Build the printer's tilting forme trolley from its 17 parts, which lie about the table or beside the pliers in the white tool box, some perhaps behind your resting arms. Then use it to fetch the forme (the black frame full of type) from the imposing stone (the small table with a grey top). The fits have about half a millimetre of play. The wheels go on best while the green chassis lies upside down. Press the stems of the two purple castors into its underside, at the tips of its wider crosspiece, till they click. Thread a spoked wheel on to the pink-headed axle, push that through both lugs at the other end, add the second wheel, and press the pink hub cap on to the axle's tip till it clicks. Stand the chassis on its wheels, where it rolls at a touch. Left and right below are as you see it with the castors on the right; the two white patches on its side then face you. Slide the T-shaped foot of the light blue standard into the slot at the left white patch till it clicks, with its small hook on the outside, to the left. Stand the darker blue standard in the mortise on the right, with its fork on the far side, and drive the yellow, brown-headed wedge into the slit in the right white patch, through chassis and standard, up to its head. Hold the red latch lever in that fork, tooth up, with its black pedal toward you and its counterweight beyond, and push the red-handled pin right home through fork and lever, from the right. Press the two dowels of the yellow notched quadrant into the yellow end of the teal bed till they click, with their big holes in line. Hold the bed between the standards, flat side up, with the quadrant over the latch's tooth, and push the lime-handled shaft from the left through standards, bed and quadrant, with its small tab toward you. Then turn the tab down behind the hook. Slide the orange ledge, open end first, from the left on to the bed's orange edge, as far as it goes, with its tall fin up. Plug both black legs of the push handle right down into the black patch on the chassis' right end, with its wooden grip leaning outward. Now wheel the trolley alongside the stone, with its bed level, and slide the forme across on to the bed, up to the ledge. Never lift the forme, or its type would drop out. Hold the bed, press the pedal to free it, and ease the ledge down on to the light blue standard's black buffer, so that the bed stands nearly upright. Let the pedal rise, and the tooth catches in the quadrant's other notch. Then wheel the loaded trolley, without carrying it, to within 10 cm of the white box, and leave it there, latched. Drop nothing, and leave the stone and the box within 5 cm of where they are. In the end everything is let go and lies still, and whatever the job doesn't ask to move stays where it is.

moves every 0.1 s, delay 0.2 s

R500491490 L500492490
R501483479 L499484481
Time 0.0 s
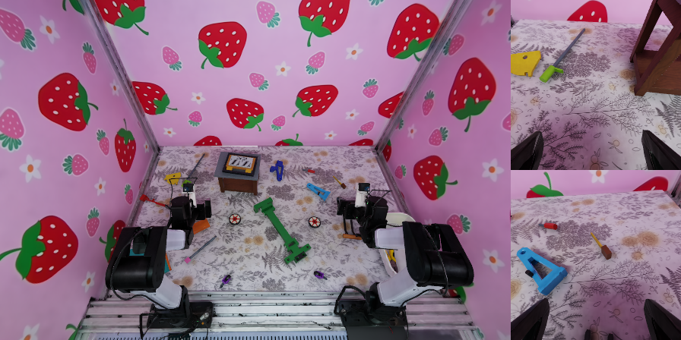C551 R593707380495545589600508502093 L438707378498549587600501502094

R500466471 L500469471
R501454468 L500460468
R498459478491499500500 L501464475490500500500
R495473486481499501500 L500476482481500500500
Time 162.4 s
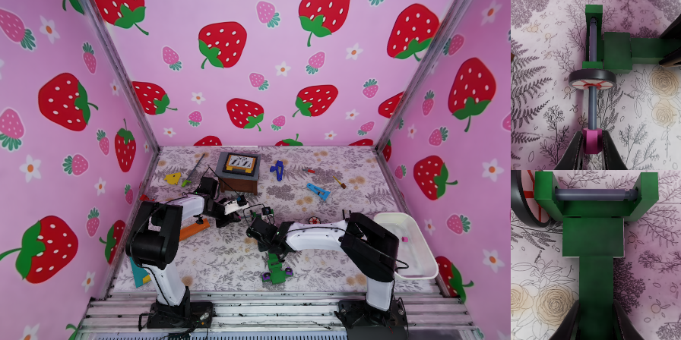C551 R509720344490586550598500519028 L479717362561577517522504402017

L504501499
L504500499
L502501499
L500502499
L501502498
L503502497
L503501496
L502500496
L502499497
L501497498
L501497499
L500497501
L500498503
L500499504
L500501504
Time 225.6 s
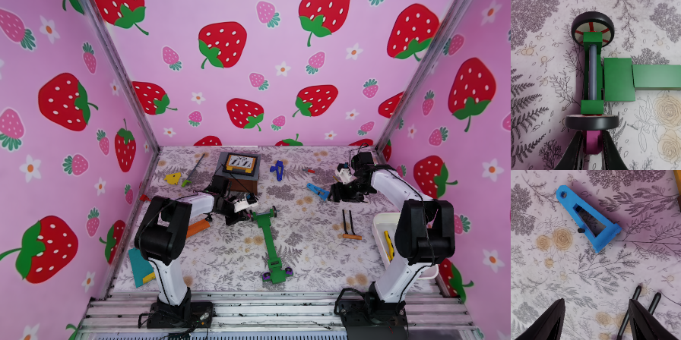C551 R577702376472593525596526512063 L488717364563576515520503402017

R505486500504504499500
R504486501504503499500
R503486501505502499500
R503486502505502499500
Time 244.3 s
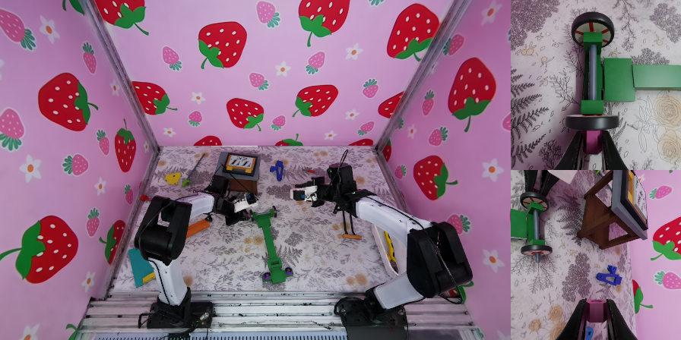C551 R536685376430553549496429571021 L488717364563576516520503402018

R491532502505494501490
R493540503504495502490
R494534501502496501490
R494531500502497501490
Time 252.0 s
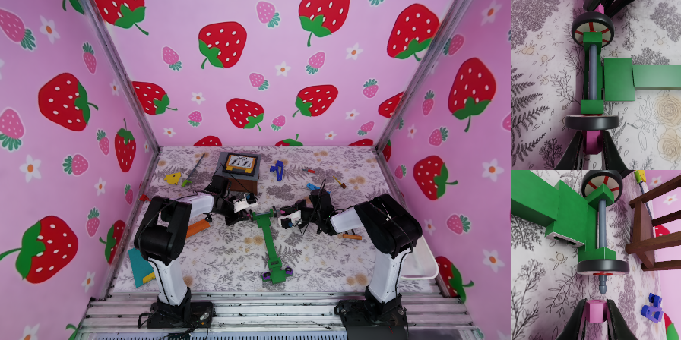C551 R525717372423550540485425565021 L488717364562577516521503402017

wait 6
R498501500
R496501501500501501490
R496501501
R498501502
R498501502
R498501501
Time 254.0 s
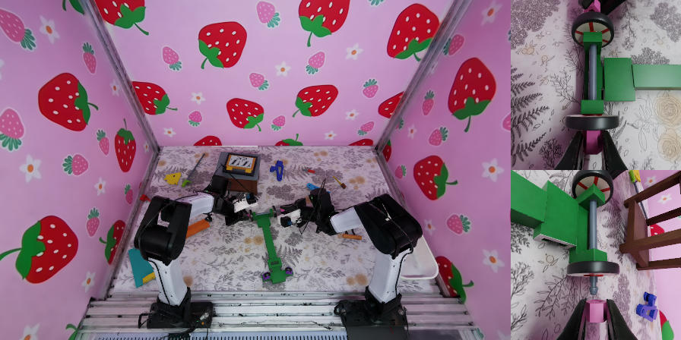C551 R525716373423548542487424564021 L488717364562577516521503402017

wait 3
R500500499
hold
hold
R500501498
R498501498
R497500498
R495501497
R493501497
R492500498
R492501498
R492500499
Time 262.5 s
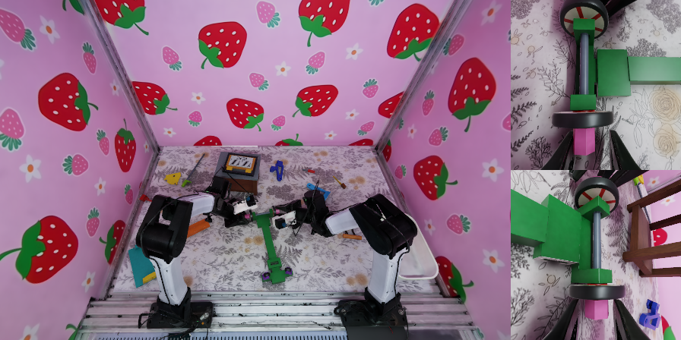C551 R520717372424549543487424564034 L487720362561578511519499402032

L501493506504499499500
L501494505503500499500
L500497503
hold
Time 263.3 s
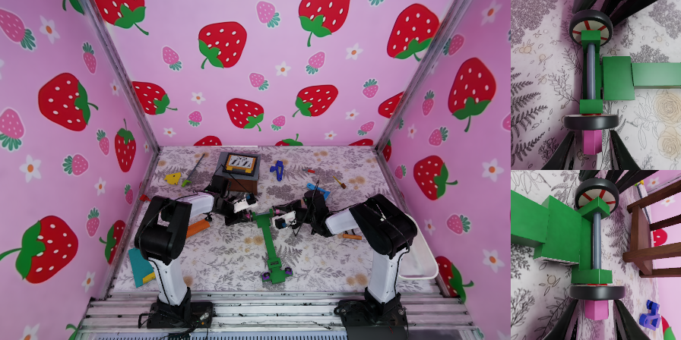C551 R520717372424549542487424564034 L488718364562577515519503402032

R523485494498501500500 L490476497499499501500
R523479500498503500500 L487470500
R515482511495504498500 L484471502499494502500
R509488516492505497500 L481476501497491503500
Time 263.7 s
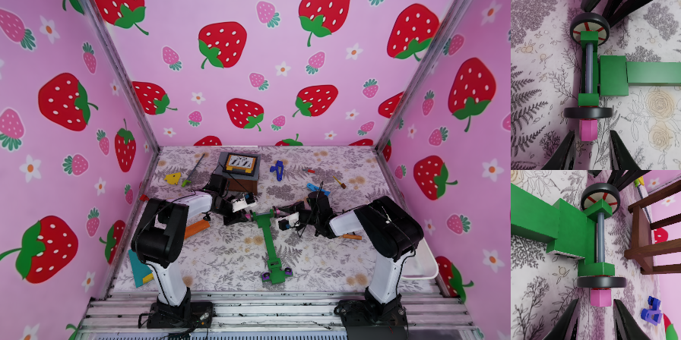C551 R524715370424549542487425565034 L486714363562577515520503402032

R505490522490506497500 L477479499495486505500
R505491524489508497500 L475480500494482506500
R509497526486511496500 L473478501494480507500
R512503527484513494500 L472478502494479507500
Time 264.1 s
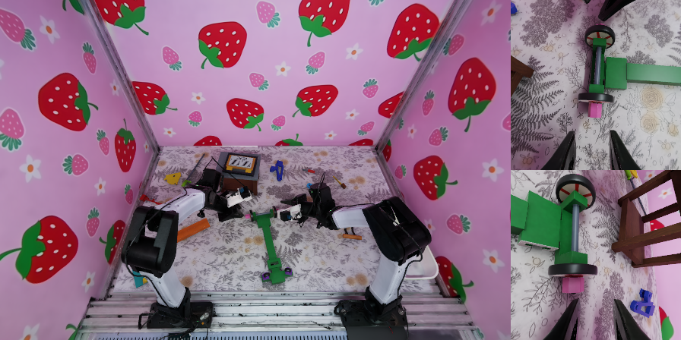C551 R525709376425552542490429569034 L481705363558579520530502405032

R516506531480516493500 L471479501494478506500
R519506533478518492500 L470480500494477506500
R522506533477519491500 L470481497494477506500
R524509530476520490500 L471480497494477505500
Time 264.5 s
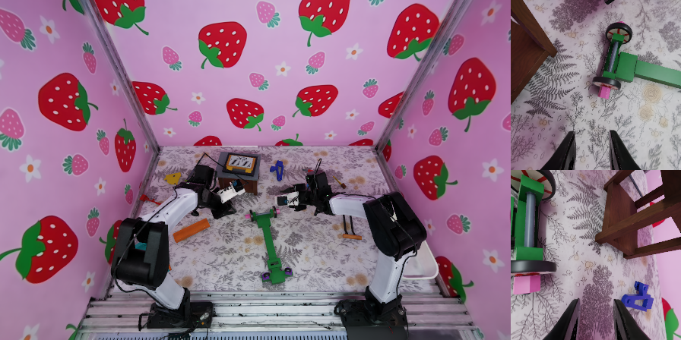C551 R525707385430558543495437577034 L474699363550582527546501411032

R527513525475520489500 L471480496495477505500
R529516521474521489500 L470480496496476505500
R531516516474521489500 L470481494496476505500
R533515513474522489500 L470480494497476504500
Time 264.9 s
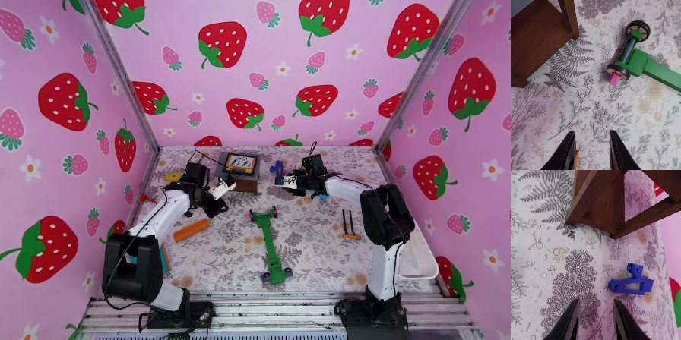C551 R528705398441569542505451587034 L467692361541585533563499423032

R535514509475522488500 L470480493497476504500
R536513506475522488500 L470480492497476504500
R539512501475521487500 L470481491498476503500
R540512498476521487500 L470481490498476503500
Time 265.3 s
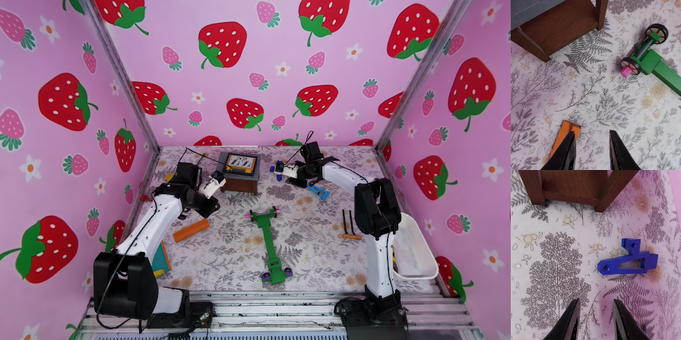C551 R533706406453580537519468593034 L459686358531587539579500438032

R542511492476521486500 L470482488499476503500
R543510488476521486500 L471482487499476503500
R542508484477520486500 L471482486499476503500
R541507481478519486500 L471482486499475502500
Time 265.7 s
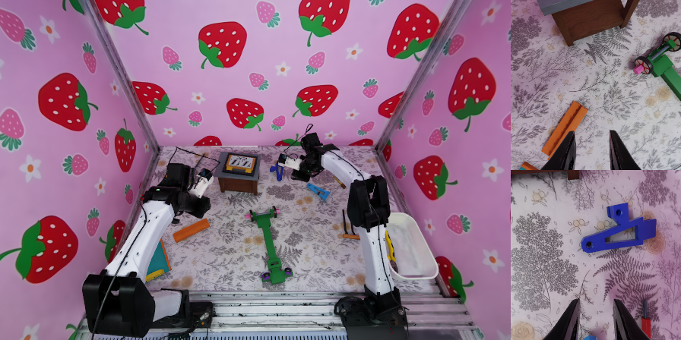C551 R541707411466589530534482592034 L452681355520588544590501456032

R539507477480517487500 L472484486500476502500
R535506477482514488500 L475486487500479502500
R532505477484512489500 L478488489500482502500
R525504482488509491500 L484492493500487502500
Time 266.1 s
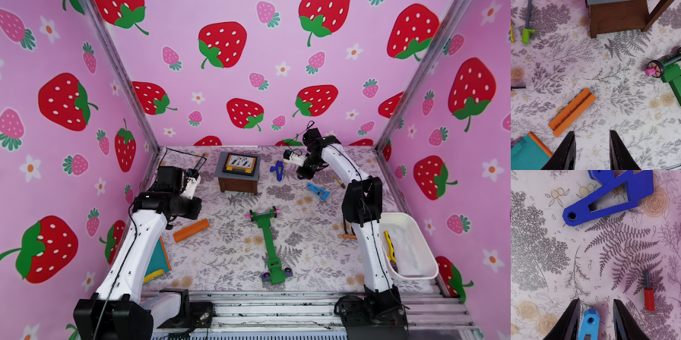C551 R548707410478595521548492587034 L446676350510587547597502477032

R523503482489507491500 L486493495500489502500
R521502484490506492500 L487492496500490502500
R521501486491506492500 L486492496501490502500
R522502485491506492500 L486491496501490502500
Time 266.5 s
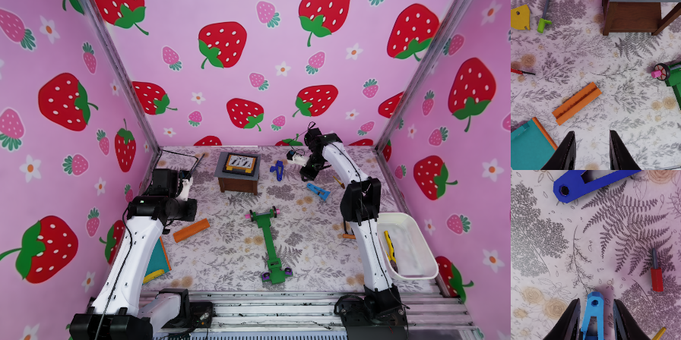C551 R552707408485598514554496584034 L443674347505588548599501488032

R522502485491506492500 L487491496502490502500
R522502485491506492500 L487491496501491502500
R520502487492505493500 L488492498501492502500
R517502487493504494500 L490494499501494503500
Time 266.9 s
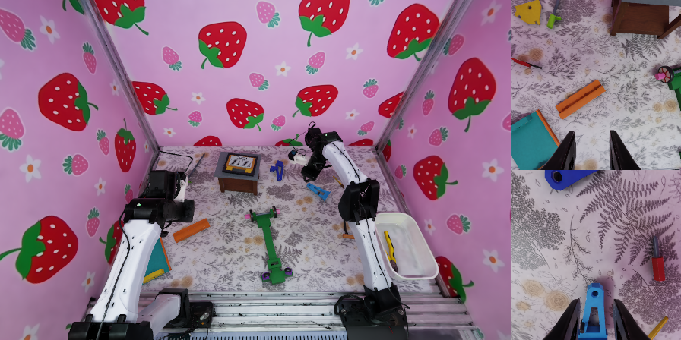C551 R555707407488599512557497582034 L441672345502587549600501494032

R515502488494503495500 L492495501501495503500
R513501489495502495500 L493495501501496502500
R513501490495502495500 L494495502501497502500
R513502490495502495500 L495496502501498502500
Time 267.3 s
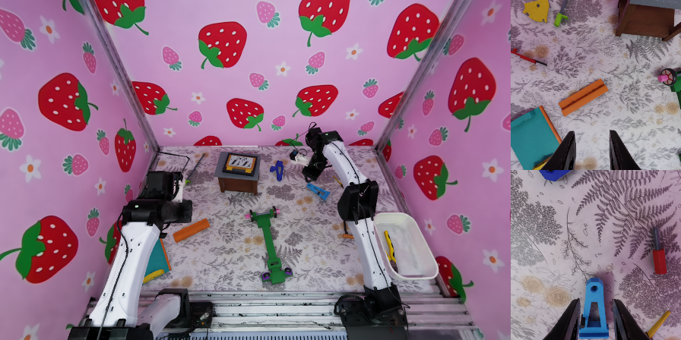C551 R556707406490599510560498580034 L439672344500587549600501498032

R511501491496501496500 L495496502
R507501495497501498500 L497497502
R504501497 L498499501
R501500498
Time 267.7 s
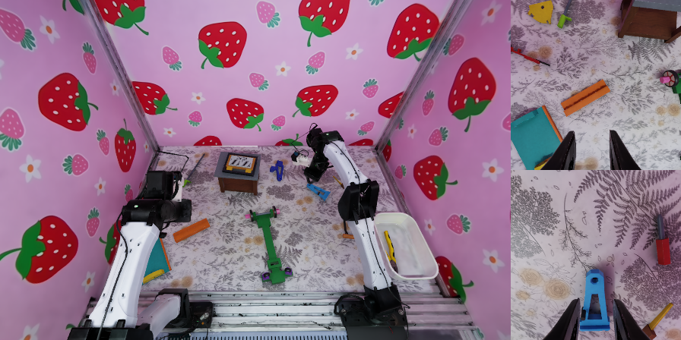C551 R559707404494600507561499579034 L438671344498587550600503500032

hold
hold
hold
R499500501
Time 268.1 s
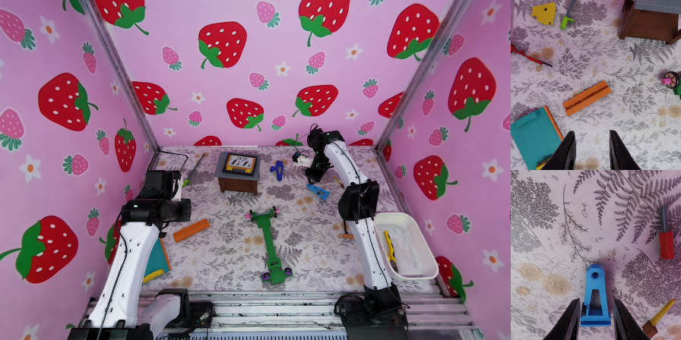C551 R560707403495600505561499579034 L438670345497587550600503501032

hold
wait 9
R499503500500500500519
R498506499500499500519
R498508499500500500509
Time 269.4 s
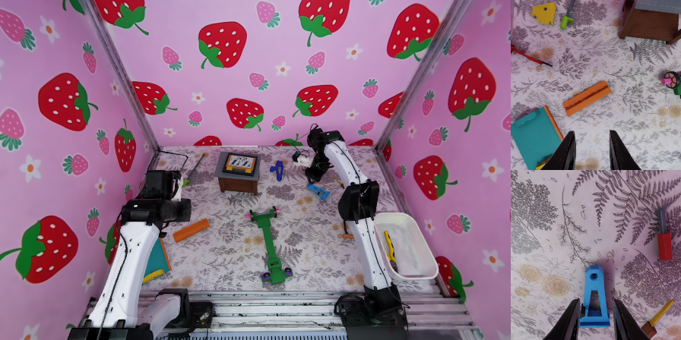C551 R560707404494600505561499579039 L438671345497587550600503501032

R498503501
R498493505504500500500
R498490506504500501500
R499492504504500500500
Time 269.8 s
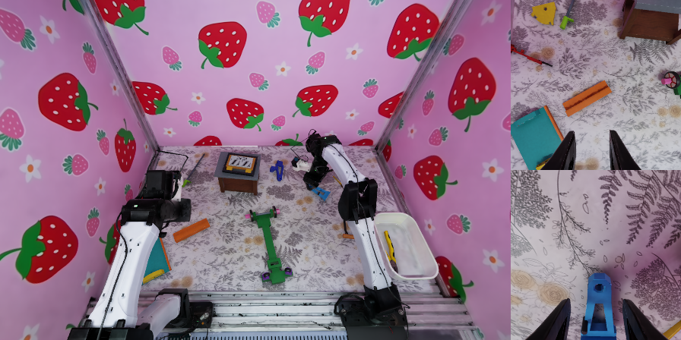C551 R560714402495600501561502579052 L438671345497587550600503501032

R499494503503500500500
R499497502
R499493503503500500500
R499494503503500500500
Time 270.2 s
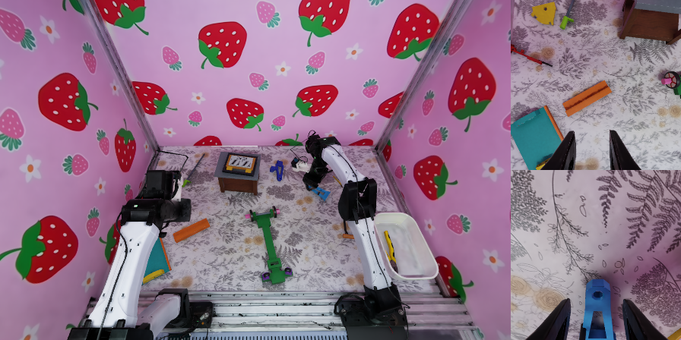C551 R560716403495600501561502579052 L438671345497587550600503501032

R499493503503500500500
R499496502
R499497502
R499495502503500500500
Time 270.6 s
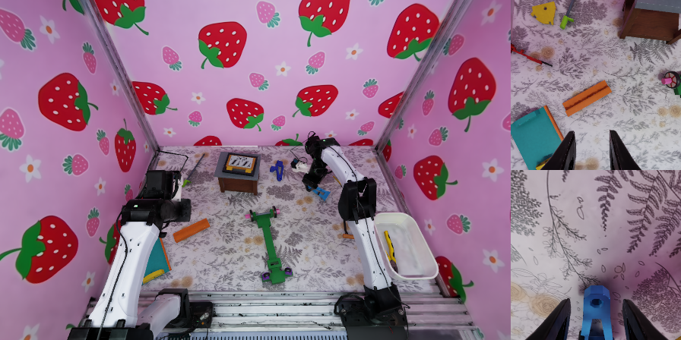C551 R560718403495600501561502579052 L438671345497587550600503501032

R499494503504500500500
R499494503504500500500
R498493504504500500500
R498496504504500500500
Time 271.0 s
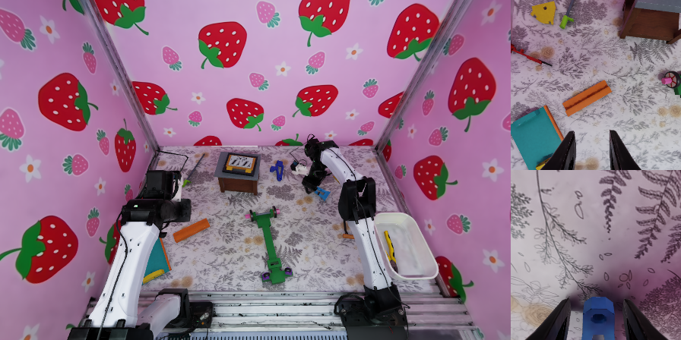C551 R560721402496600501561502579052 L438671345497587550600503501032

R498496503503500500500
R499496503
R499496503
R499496503
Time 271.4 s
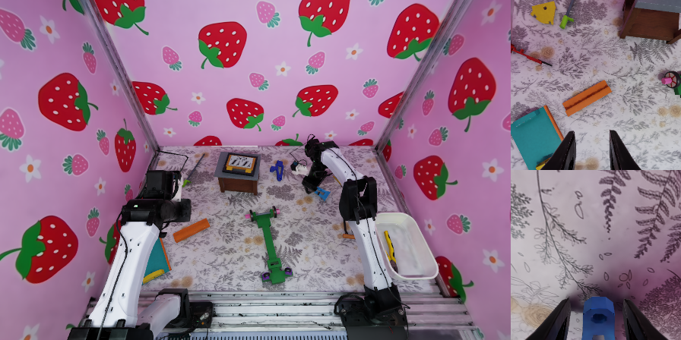C551 R560721402495600501561502579052 L438671345497587550600503501032

R499496503
R499496503
R499496503
R499496501
R500496499
R500496498
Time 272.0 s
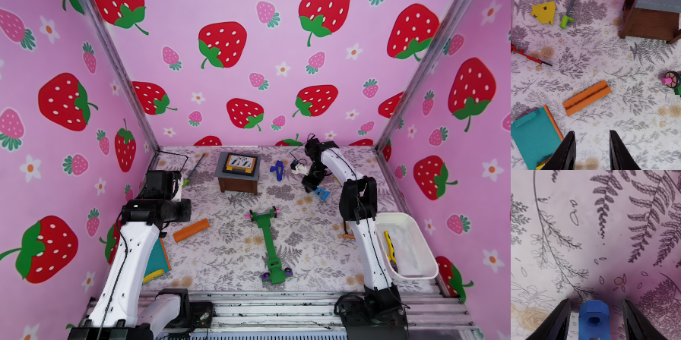C551 R559721404495600504561500579052 L438671345497587550600503501032

R500496498
R500497498500500500460
R499497498500500500460
R500497499500500500467
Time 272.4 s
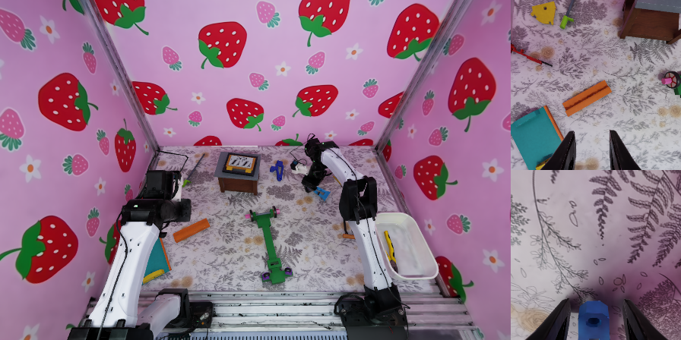C551 R559721404495600504561500579043 L438671345497587550600503501032

R500497500500500500476
R500497500500500500476
R500497500500500500476
R500497500
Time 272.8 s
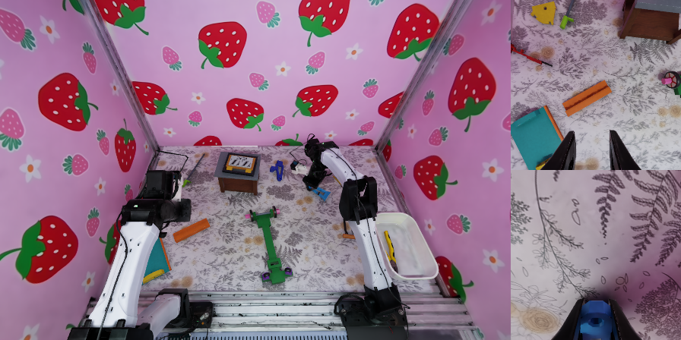C551 R559721403495600503561500579025 L438671345497587550600503501032

R500497500
R499497501
R499497502
R499498502
hold
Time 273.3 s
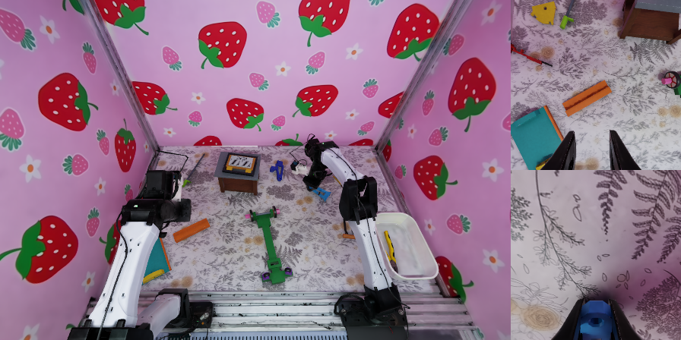C551 R560721403496600503561500579025 L438671345497587550600503501032

hold
hold
R498487499501500500490
R497473499
R483459492507500506490
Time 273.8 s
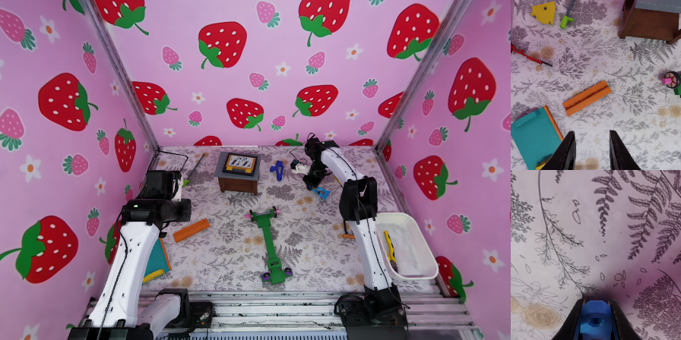C551 R559720403495600504561500579025 L438671345497587550600503501032

R470451484512499510490
R459456474514499515490
R448455484520498520490
R446464496521499523490
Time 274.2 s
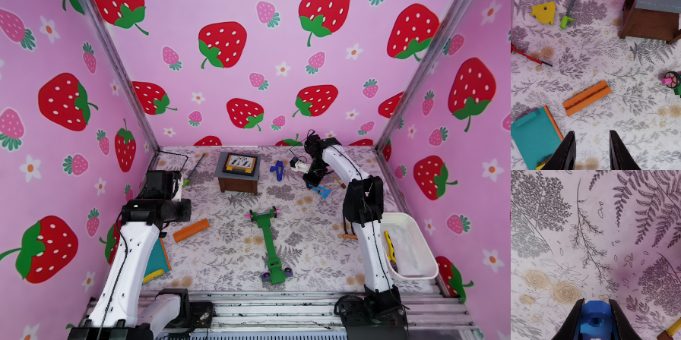C551 R556710397493600507561499579025 L438671345497587550600503501032

R449473502519499523490
R457482507515499520490
R458482507514498520490
R455478506514497520490
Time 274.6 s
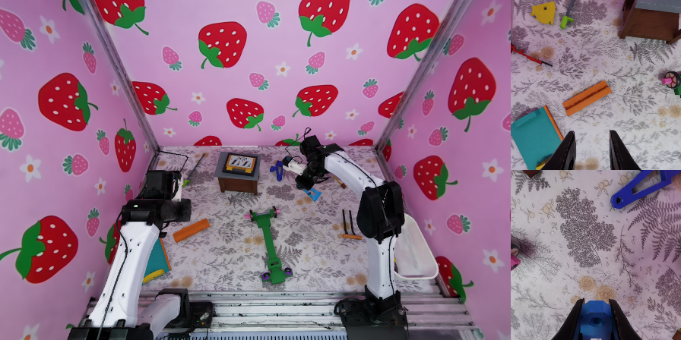C551 R542698390476595522559496581025 L438671345497587550600503501032

R458475504513497520490
R451467502514496522490
R447463499515495525490
R443459493515493527490
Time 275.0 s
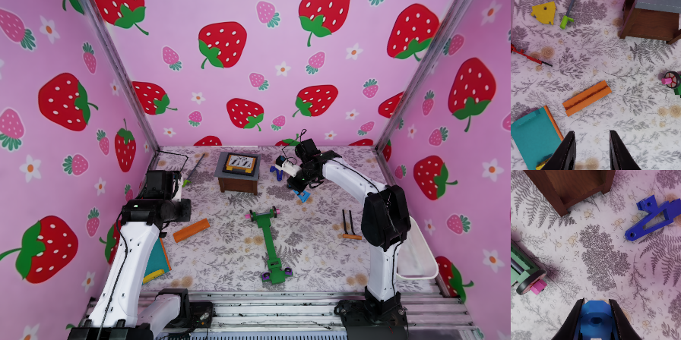C551 R529694388460587531557497582025 L438671345497587550600503501032

R442455489515491528490
R443451486515490529490
R446449484514490530490
R449447478513489530490
